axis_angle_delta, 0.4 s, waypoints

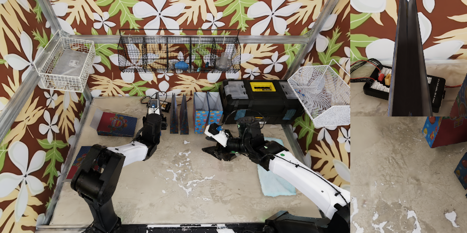R 287 -67 205, 36 76 -54, 92 -39 6, 52. L 482 146 171, 97 -2 -26, -2 -100 -1, 26. Camera -107 68 878, 62 -1 -78, -1 -100 0

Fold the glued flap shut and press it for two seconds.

right position: 0.0 -0.3 -0.4; rotation: 0.10 0.76 0.64 15.6; gripper: 5.2
left position: 3.0 -1.6 -2.1; rotation: 0.00 -0.94 0.35 4.3; gripper: 2.3
